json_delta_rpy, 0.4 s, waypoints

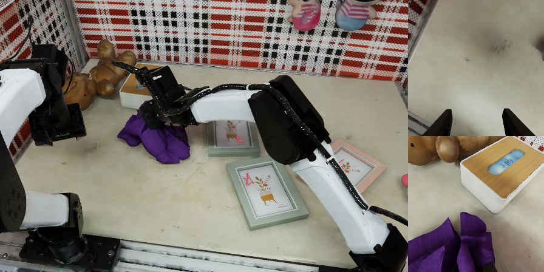R 397 225 78, 61 53 -59, 70 -70 9, 13. L 202 376 138, 29 22 -93, 49 -87 -5, 52. Camera -307 -22 694, 71 10 -70, 14 -99 0

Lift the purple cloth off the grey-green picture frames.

{"right": {"position": {"x": 13.7, "y": -3.4, "z": -22.8}, "rotation": {"roll": -1.2, "pitch": -0.1, "yaw": -0.5}, "grip": 0.00}, "left": {"position": {"x": 2.8, "y": 6.4, "z": 12.4}, "rotation": {"roll": -0.1, "pitch": -3.3, "yaw": -0.5}, "grip": 0.56}}
